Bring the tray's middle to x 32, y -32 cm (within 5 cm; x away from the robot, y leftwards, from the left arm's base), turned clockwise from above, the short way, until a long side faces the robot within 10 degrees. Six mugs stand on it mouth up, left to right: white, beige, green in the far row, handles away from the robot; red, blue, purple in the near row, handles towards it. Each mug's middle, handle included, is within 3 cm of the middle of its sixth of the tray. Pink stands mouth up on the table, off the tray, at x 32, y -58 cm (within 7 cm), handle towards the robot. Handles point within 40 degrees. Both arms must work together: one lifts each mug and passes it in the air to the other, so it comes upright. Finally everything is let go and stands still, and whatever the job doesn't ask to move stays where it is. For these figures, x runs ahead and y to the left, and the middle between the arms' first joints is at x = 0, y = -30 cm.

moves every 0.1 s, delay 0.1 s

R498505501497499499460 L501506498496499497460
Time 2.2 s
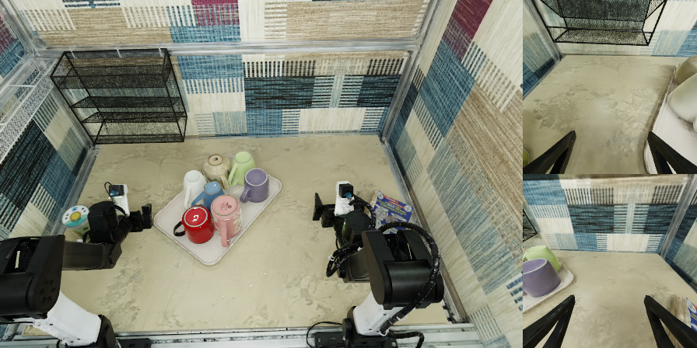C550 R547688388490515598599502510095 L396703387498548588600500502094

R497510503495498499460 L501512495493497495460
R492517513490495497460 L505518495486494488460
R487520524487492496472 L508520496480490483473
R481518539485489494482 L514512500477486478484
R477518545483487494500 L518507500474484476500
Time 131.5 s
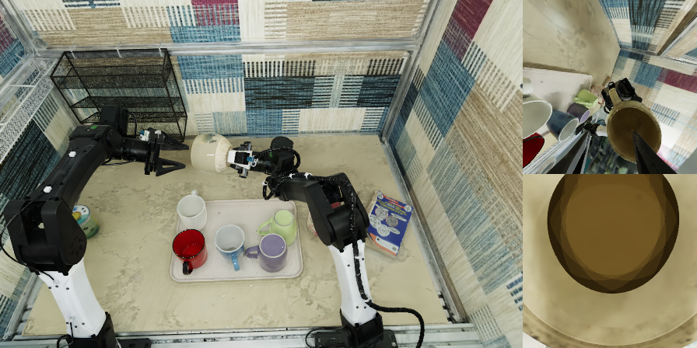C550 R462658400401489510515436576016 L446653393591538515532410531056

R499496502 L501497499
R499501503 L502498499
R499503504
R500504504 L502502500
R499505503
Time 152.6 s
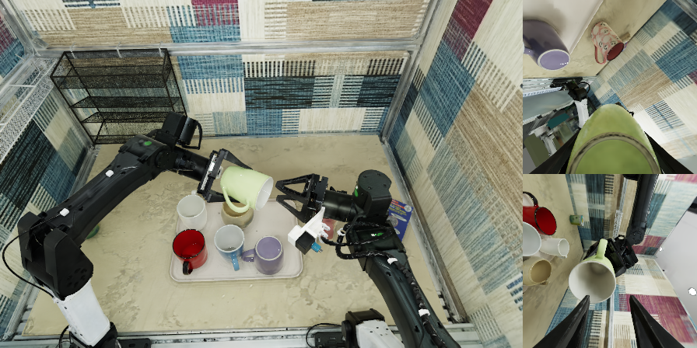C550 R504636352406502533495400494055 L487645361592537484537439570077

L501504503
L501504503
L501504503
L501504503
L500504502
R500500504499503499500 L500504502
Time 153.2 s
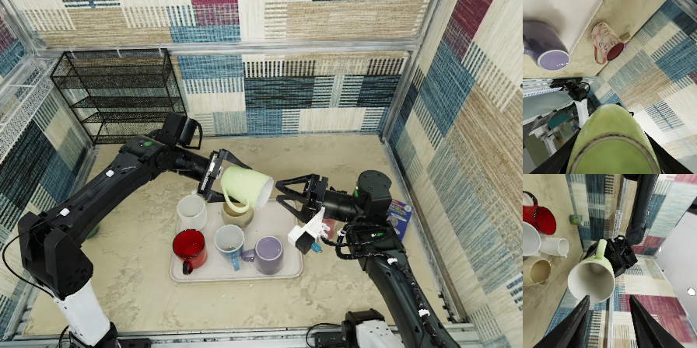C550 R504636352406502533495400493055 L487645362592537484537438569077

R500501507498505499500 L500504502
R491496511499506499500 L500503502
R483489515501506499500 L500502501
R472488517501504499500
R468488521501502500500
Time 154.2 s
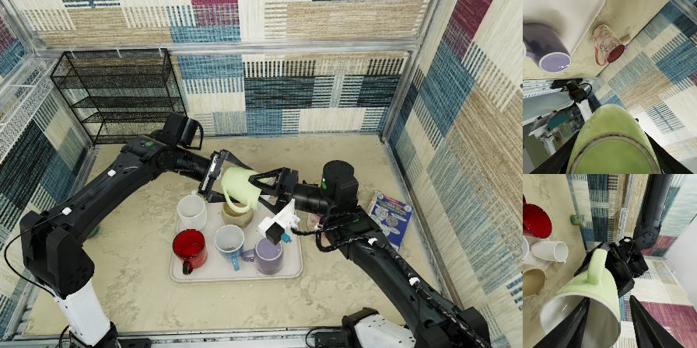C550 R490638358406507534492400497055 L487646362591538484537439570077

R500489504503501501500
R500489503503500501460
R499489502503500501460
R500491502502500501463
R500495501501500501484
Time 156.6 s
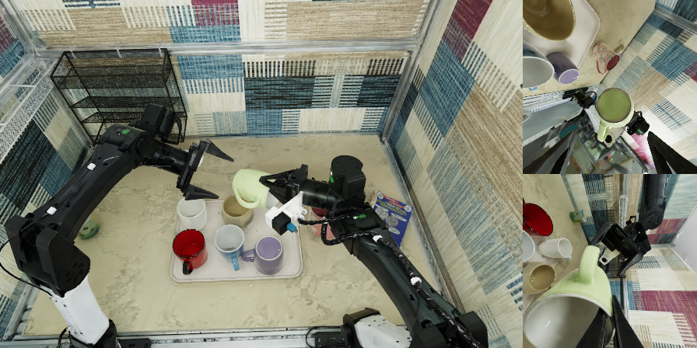C550 R495640365410515541495403524008 L473644365588546493543425551093

R508527540438528504493 L454512505560508517500
R510532536437531504493 L452513508562509520500
R511538528437533503493 L451516510561511525500
R513541521437535502493 L450519511560512528500
R516542514440537500493 L448520510557513532500
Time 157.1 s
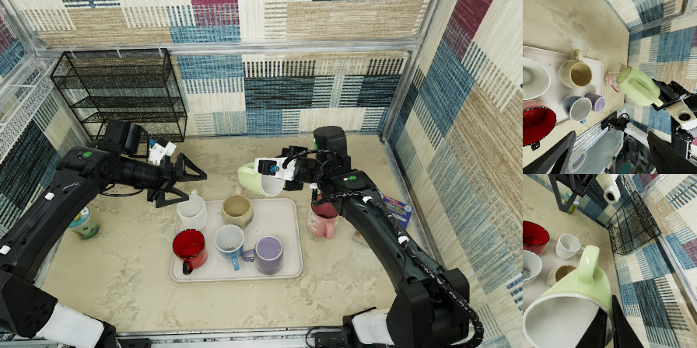C550 R498647382427546552520442579008 L453650363575562522565424491093

R519543508442539499493 L447519510555513535500
R522543500445541497493 L447518508551513538500
R525543494447543495493 L448518506547512539500
R528540488451544492493 L455517504538510535500
R530538483454545490493 L462515502530507529500
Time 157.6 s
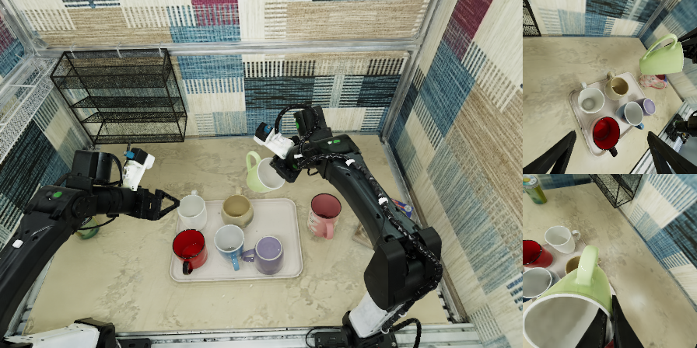C550 R504658389455578544561491579008 L433659360552569550582475449093

R533534477458545487493 L475509505520505520500
R534531473461545485493 L484505506513503512500
R531526474467540484493 L492501509509501506500
R528521475472535484493 L496500509506500503500
R520516478479525488493 L498499508505500501500
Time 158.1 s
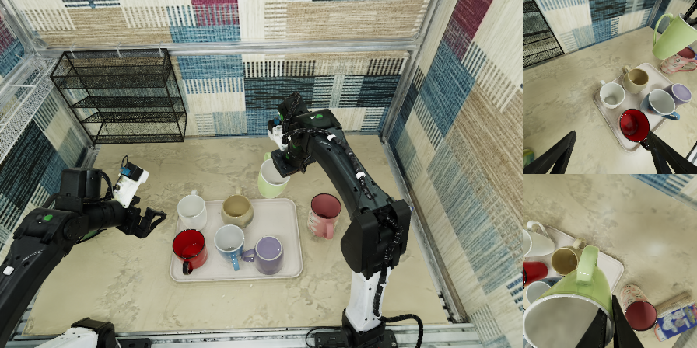C550 R512665389486595526592503540008 L427662359542570557583496444093

R515512480485516491493 L499498508505500500500
R511509480488509494493 L500498507504500500500
R507506482491504495493 L500498507504500500500
R505506484492502496493 L500498506503500500500
R504507484492500497493 L500499504
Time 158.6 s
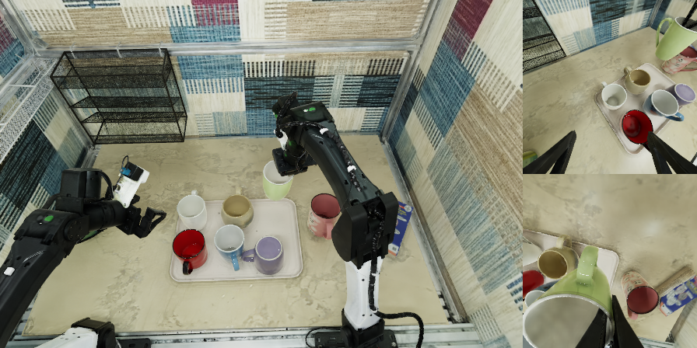C550 R514666388494597521597500526008 L427662360542568559582499443093

R504508485492500497493 L500500502
R504507485492499497493
R503507487493499498493
R502504490495499498493
R501502494
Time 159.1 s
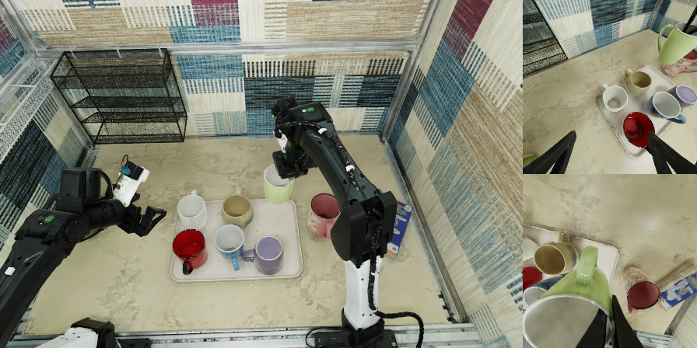C550 R515668385496599516597500526008 L427661361542568560582499443093

R501501497
hold
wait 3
R500501504502501500493 L501502500
R499502508504502499493 L503503500498501501500
R495511512505502499493 L513505501496506503500
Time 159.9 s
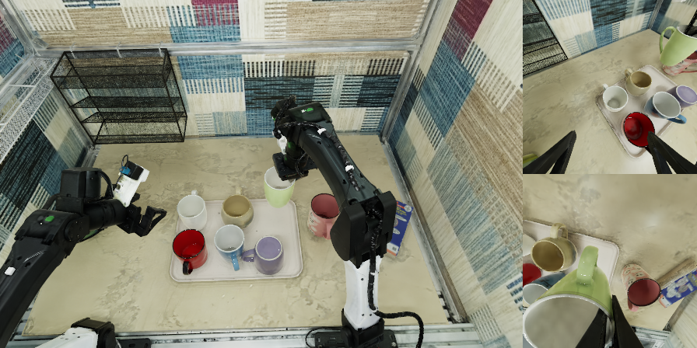C550 R515668384497599515597499526007 L427661361542568560582499443093

R490521515506501499493 L524507502495511505500
R491535512505501499493 L541506503493517508500
R493542509504501500493 L553502504494521509500
R497544506504502501493 L562504501494524510500
R499538506505502501493 L564509497494525511500
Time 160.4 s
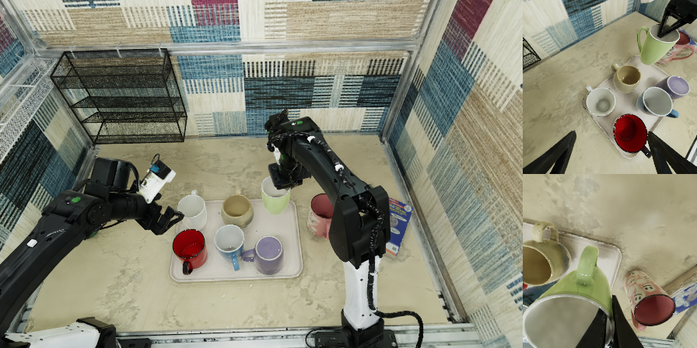C550 R514684385501599512596496527007 L443666363547577543568500427093

R499528505506501502493 L565514490494525512500
R500520503506501502493 L565517487495525512500
R500511503506501502493 L566520480495525512500
R500505503506501502493 L567522475495526513500
R500500503506501502493 L565524470496525512500
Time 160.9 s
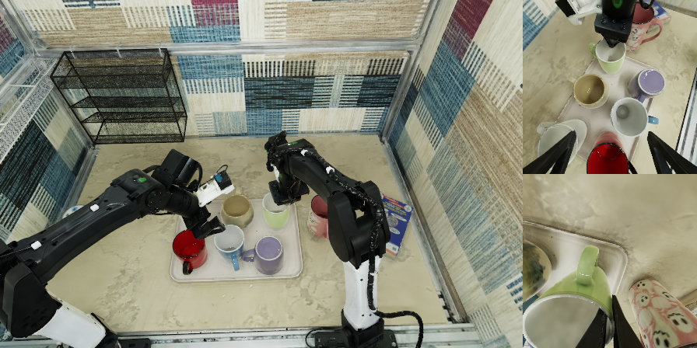C550 R514698385502599511596495526007 L472675358546587519538501407093

R500500502505501502493 L561524467497524512500
R501501500503501501493 L545520470498518509500
R502501499 L534514476498514507500
R502501499502501500515 L518506485499508504500
R502501499502501500515 L509501493500504503500
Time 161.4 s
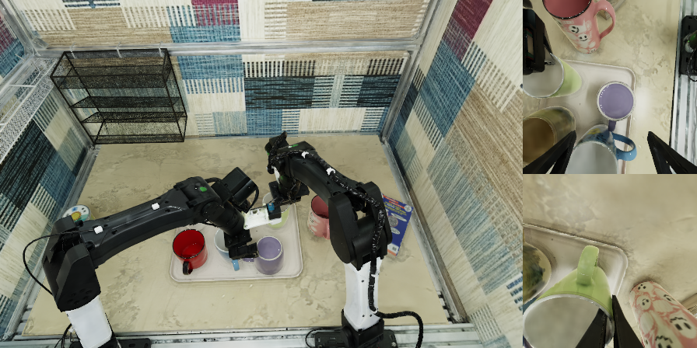C550 R514698385501599513596496526009 L492684347540592506513500401093

R502501498502501500512 L503499496
R503502496 L502498498
R506498488497501498500 L502498498
R508493484495501497500 L502499497
R507475486495501498500 L501500497
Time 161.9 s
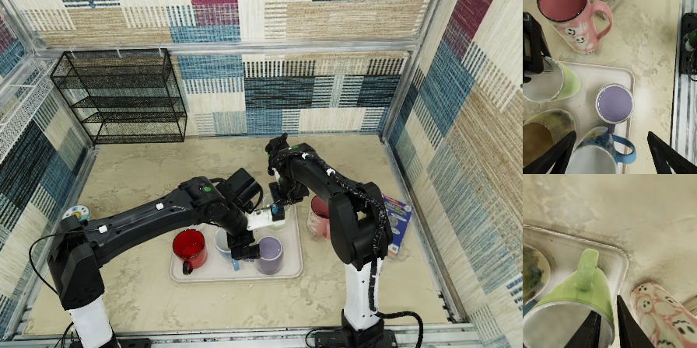C550 R514698385501599514596496526021 L492683348539592506513501401093

R505460489496500498500 L501501496
R501450498500498502500 L501501498
R499451501503495505500
R511462491501490509535
R523469484499486513535
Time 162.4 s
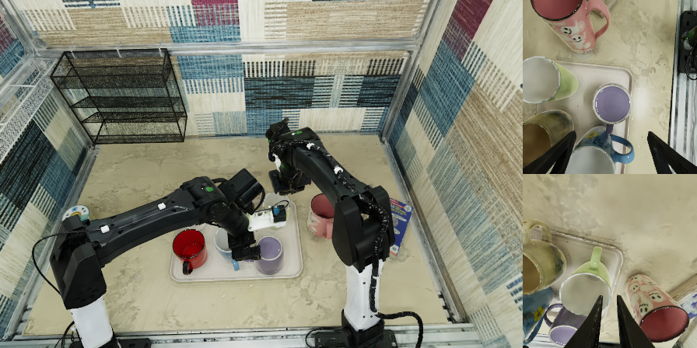C550 R513683385497599517596498529037 L492684347538593505512501401093

R539468476502485517518
R547468469504484519500
R544468463509482519500
R536467462514480520500
R527471460519479518500
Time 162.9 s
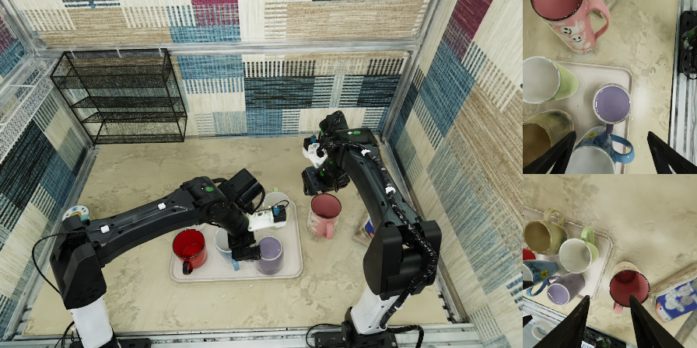C550 R535669374475594524591514539055 L492684347538593505512501401093

R521472461523479516500
R515474462527479513500
R511474465531481510500
R507481469529485506500
R504485473527488504500
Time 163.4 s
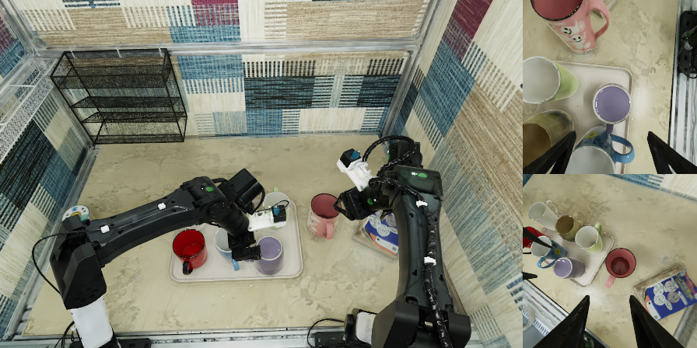C550 R547660358460579547584510554055 L492684347538593505512501401093

R500491482519491502500
R499495490513494502500
R497497497507495502500
R496499501504495503500
R497499502503496503500
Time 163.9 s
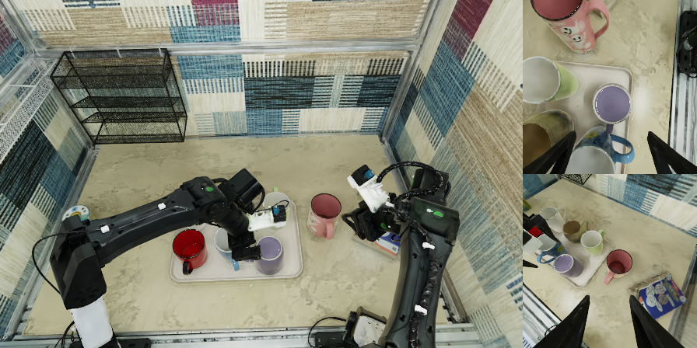C550 R549657352458570558581501558055 L492684347538593505512501401093

R497500502502497503500
R497501502502497503500
R497501502501498503500
R498501502501498503500
R499500502
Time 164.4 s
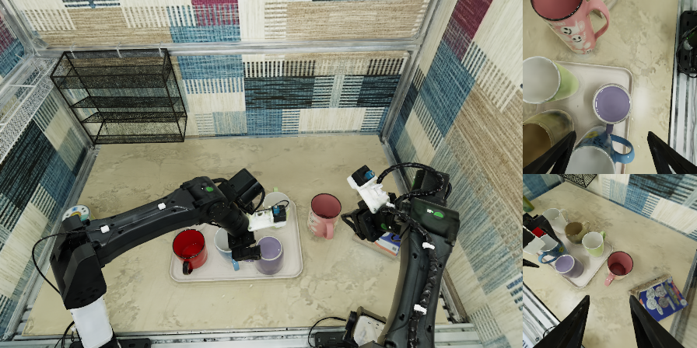C550 R548657352456569558580501560055 L492684347538593505512501401093

hold
hold
hold
hold
hold
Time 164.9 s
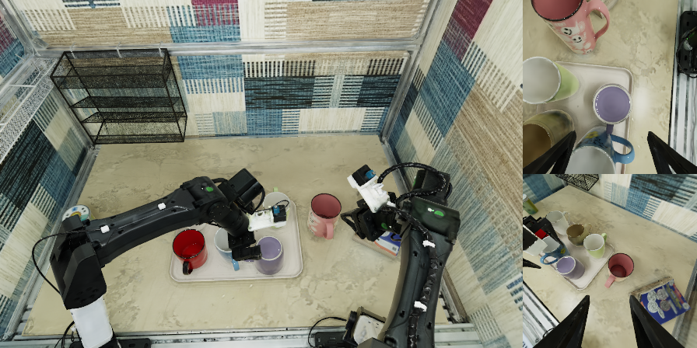C550 R548657353454568558579502561055 L492683347538592505512501401093

L503500501500500498500
L506501502501500496500
L511509503501499496500
L514519502501499496500
L515534500
L517545498
